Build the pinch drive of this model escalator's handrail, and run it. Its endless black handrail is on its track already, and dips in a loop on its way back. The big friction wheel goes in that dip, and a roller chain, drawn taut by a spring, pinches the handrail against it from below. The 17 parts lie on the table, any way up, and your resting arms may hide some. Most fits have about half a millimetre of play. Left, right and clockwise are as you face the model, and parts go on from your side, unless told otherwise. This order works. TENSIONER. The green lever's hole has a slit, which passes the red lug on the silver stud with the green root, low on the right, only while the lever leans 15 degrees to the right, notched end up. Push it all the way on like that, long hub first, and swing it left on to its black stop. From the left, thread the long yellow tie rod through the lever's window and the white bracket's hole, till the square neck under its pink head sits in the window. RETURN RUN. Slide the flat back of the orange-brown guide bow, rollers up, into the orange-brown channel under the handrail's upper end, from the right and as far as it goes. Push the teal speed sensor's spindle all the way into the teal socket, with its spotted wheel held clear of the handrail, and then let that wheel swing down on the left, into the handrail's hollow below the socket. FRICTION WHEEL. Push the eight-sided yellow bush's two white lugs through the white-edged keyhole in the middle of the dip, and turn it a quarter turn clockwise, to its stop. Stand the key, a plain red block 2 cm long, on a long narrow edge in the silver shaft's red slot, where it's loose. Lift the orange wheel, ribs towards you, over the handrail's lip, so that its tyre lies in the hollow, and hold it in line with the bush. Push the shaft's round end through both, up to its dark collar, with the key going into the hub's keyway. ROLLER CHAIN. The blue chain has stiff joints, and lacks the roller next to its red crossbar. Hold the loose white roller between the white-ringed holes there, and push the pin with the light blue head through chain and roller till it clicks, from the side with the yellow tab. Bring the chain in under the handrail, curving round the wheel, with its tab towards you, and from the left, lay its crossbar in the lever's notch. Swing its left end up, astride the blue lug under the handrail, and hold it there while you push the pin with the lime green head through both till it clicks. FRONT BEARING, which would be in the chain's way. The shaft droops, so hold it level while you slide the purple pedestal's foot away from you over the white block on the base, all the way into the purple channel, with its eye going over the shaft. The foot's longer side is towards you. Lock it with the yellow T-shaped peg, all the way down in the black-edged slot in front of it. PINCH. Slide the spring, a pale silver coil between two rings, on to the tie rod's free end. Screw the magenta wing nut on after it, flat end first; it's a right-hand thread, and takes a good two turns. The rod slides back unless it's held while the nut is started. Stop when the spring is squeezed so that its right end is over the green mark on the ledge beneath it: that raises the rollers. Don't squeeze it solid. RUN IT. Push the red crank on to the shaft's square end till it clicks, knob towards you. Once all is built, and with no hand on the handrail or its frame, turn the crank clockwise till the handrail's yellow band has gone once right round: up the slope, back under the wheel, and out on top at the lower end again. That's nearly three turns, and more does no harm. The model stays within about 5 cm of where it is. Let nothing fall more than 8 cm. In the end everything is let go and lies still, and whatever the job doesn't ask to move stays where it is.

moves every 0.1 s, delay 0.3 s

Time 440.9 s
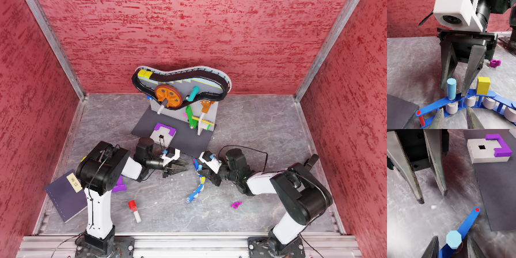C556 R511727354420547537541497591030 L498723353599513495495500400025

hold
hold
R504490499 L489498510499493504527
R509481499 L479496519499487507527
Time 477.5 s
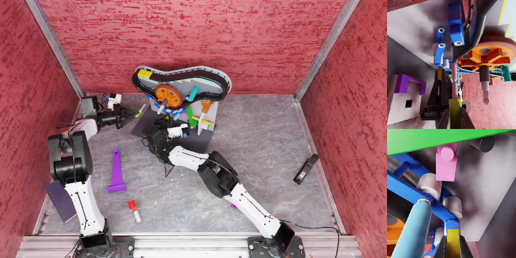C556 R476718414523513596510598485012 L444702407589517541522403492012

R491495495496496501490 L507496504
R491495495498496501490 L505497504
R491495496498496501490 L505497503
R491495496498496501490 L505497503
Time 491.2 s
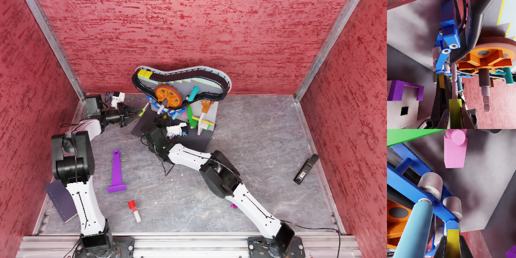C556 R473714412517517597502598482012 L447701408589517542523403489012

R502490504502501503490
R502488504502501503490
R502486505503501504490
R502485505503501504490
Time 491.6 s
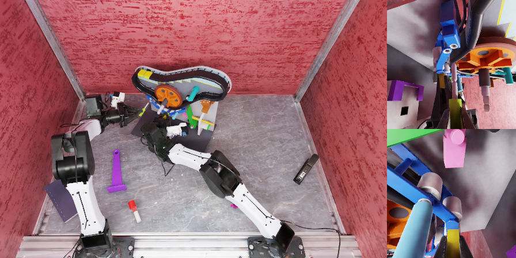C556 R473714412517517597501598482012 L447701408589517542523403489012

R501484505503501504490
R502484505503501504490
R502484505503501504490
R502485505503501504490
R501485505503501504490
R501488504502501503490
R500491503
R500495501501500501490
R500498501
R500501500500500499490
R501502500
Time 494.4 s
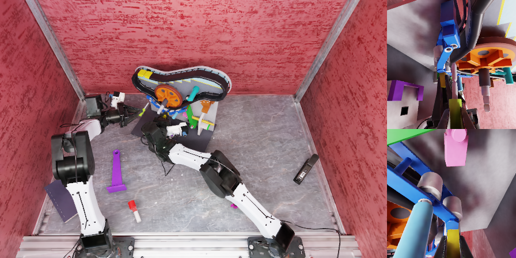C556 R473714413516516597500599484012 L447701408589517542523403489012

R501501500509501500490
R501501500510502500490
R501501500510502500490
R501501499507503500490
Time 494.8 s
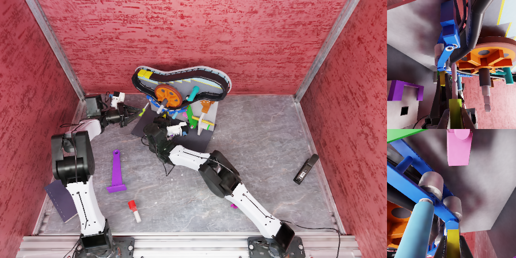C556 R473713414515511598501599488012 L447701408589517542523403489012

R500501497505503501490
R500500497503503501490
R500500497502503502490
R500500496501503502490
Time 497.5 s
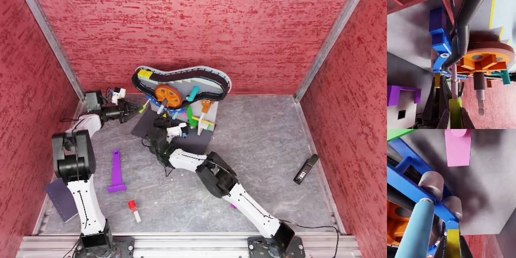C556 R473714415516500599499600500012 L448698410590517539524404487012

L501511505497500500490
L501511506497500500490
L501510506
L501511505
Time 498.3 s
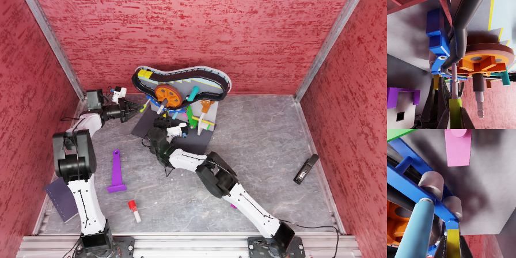C556 R473714415516500599499600500012 L449698411591517539524404486012

L500511505
L500508504
L500506504
L500506504
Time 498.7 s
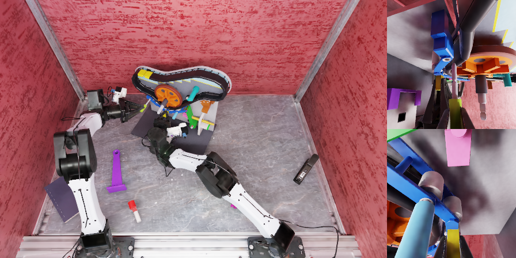C556 R473714415516500599499600500012 L449699412591517539524404487012

L501507504
L501507503
L501505502
L500501502
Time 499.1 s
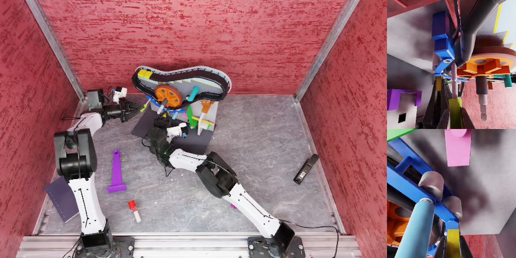C556 R473714415516500599499600500012 L449699412591517538524404488012

L499499503
L500499503
L500499503
L500499504
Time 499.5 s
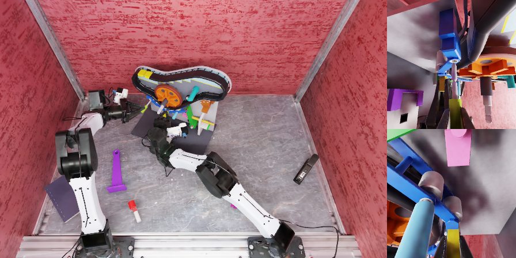C556 R473714415516500599499600500012 L449701412591518538523403489012

L500499504
L500499504
L500499504
L500499504
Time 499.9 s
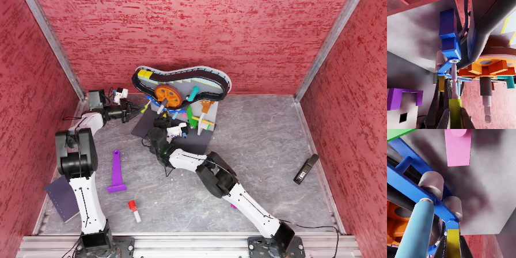C556 R473714415516500599499600500012 L449701412591518538523403490012

L500500504
L500500500500500500490
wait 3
L500501500502499500490
L501501500503498500490
L500501501504498501490
L499500502503498501490
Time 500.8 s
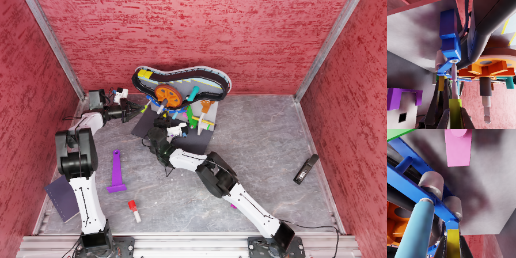C556 R473714415516500599499600500012 L449701413591518537522403491012

L498497502502498501490
L497497503503498502490
L497497503503498502490
L496497504503497502490
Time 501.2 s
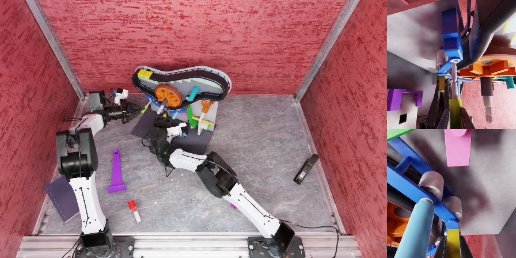C556 R473714415515500599500600500012 L449701413591516538522403490012

L496497504503498502490
L497497504503498502490
L497497504504498502490
L498497504504498502490
L498497504504498502490
L498497504504498502490
L499497503503498502490
L499498502503498501490
L500498502503499501490
L500498503503499501490
L501497503503499502490
L501497503503499502490
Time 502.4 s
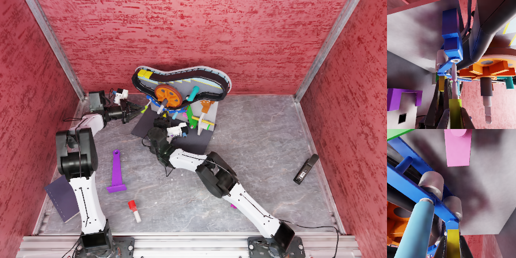C556 R473714415515500599500600500012 L449701413591516538521403491012

L501497504503499502490
L501497504503499502490
L501497504503499502490
L501497505503499502490
L501497505503499502490
L501497505503499502490
L502497506503499502490
L502497506503499502490
L502497506503499502490
L502497507503499502490
L502497507503499502490
L502497507503499502490
L503498508504499502490
L503498508504499502490
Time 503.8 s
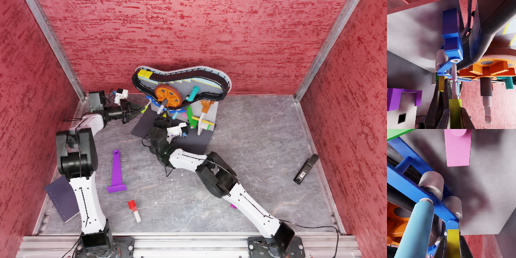C556 R473714415515500599500600500012 L449701413591516538521403491012

L503498509504498502490
L503498510504498502490
L504497512505498503490
L505498513506498503490
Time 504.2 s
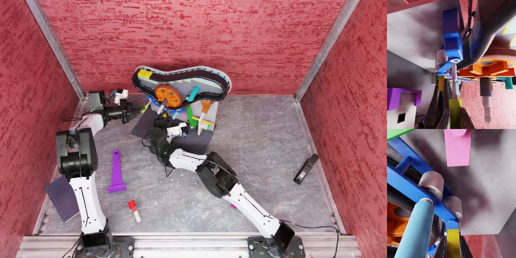C556 R473714415515500599500600500012 L449701413591516538521402492012

L500500500500500500490
hold
hold
hold
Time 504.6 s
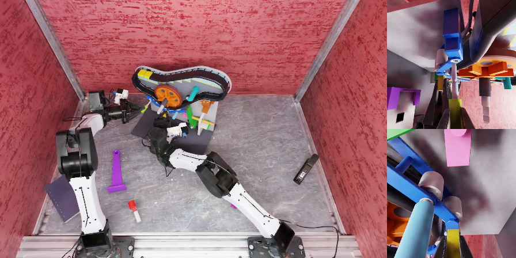C556 R473714415515500599500600500012 L449701413592516537519402493012

L497501498
L493501495502498501490
L492501493503498502490
L491500490503498502490
L493496488503498502490
L492491486505499502490
L490487485506499502490
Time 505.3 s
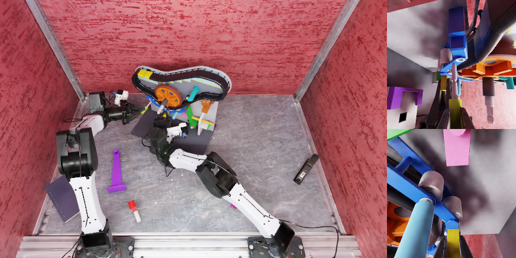C556 R473714415515500599499600500012 L449703412591516538520402493012

L489484486507499502490
L494485489505499501490
L499487492504500501490
L501488495503501500490
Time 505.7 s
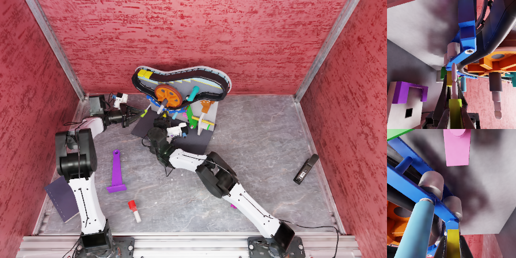C556 R473714415515500599499600500012 L449705410590518539522403493012

L501489496
L499488498
L500488499
L500488500
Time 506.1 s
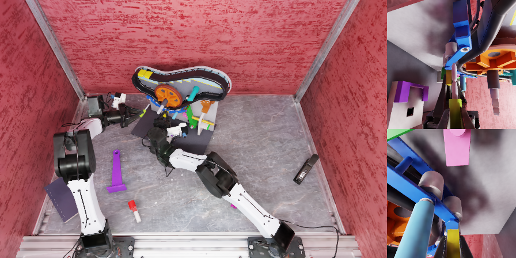C556 R473714415515500599499600500012 L448704409590518541524403490012

L501490500
L501491500
L502492500
L502493500
L503495499
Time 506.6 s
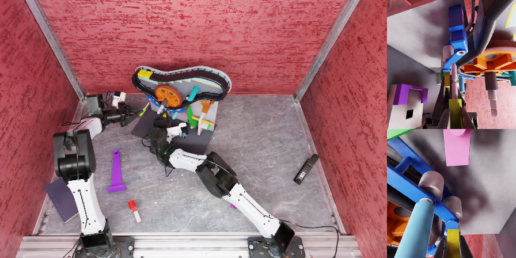C556 R473714415515500599499600500012 L447703410589518541524404489012

L503497498
L502498497
L502498497
L501499497
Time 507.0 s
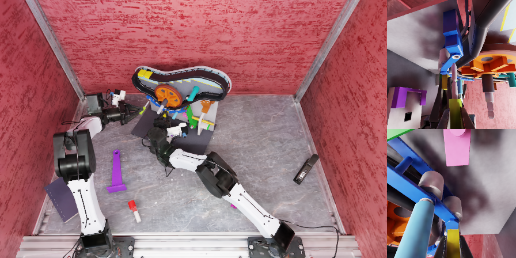C556 R473714415515500599499600500012 L448702411589517541524404487012

L501498497
L501498497
L501498497
L501499497
L501498498
L501498498
L501498499
hold
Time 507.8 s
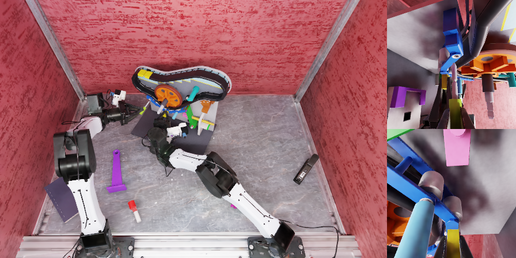C556 R473714415515500599499600500012 L448702411590517541524404488012

hold
hold
L500498501
L500497503501499501490
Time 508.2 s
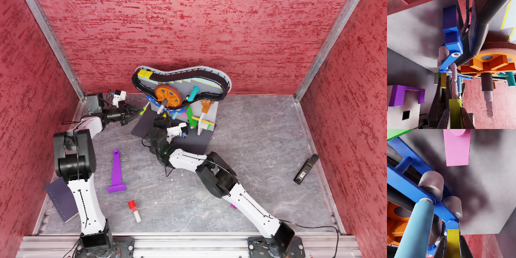C556 R473714415515500599499600500012 L448702410590517540523403489012

L500497503
L500498504
L500499504
L500500504
L500502503
L500504503
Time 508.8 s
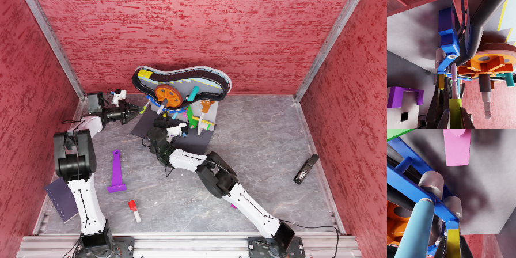C556 R473714415515500599499600500012 L448700411590517540523404488012

L499504503
L499504503
L499505503
L500506503
L500505503
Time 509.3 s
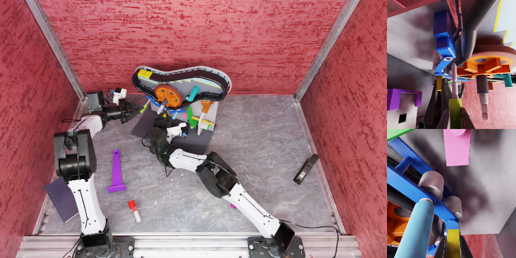C556 R473714415515500599499600500012 L449699412590516540523404487012

L500505503
L500504503
L500505503
L500504502
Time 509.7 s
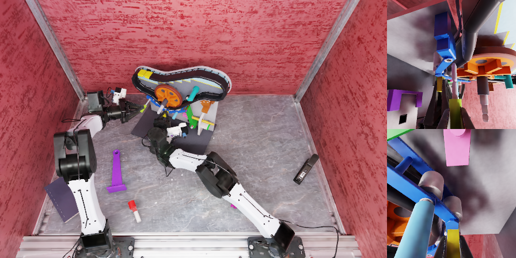C556 R473714415515500599499600500012 L449699412590517541524404487012

L501503502
L501502502
L501502502
L500502502
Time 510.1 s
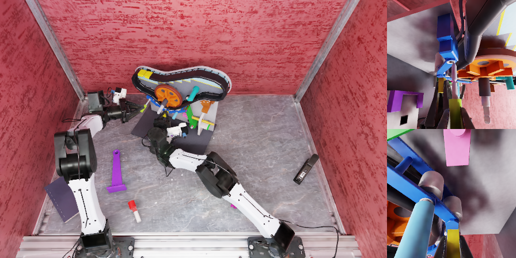C556 R473714415515500599499600500012 L449700413590517541524404488012

L500502502
L501502502
L501502503
L501502503
L501502503
L501501503
L501501504
L501501504
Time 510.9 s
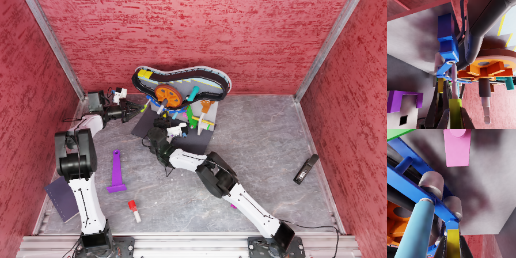C556 R473714415516501599500600499012 L449700413590517540523403488012

L501501504
L501501505
L501501505
L501501505
L500500500500500500490
hold
